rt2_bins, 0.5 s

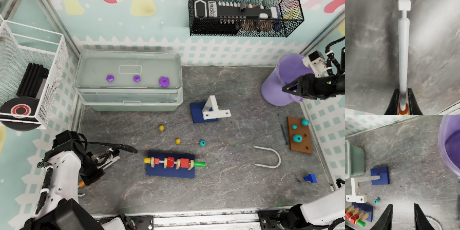R 438 -286 257, 41 33 -85, 0 -93 -37, 28. L 197 429 25, -11 -2 -99, -80 -59 9, 7. Camera 127 179 750, 40 -8 -91, -4 -100 7

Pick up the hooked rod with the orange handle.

0 99 163 130 151 144 142 179 129 123 145 121 111 108 255
